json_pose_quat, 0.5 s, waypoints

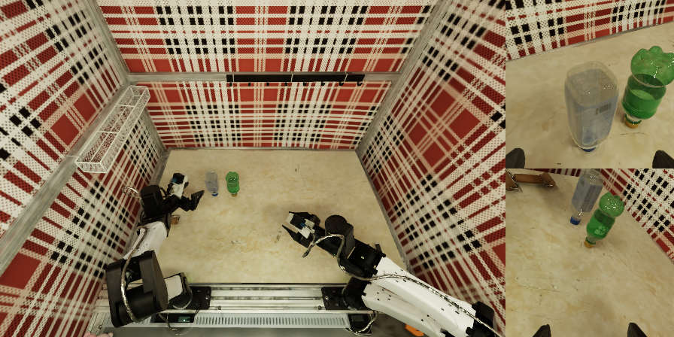R 205 -75 212, 61 71 -34, 78 -49 38, 51. L 362 297 176, 81 -50 -30, -52 -86 2, 84. Camera -110 53 883, 63 0 -77, 0 -100 0
{"right": {"position": [0.205, -0.075, 0.212], "rotation": [0.128, -0.658, -0.488, -0.559], "gripper": 0.051}, "left": {"position": [0.362, 0.297, 0.176], "rotation": [0.167, 0.779, -0.211, 0.566], "gripper": 0.084}}

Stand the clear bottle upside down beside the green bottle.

{"done": true}
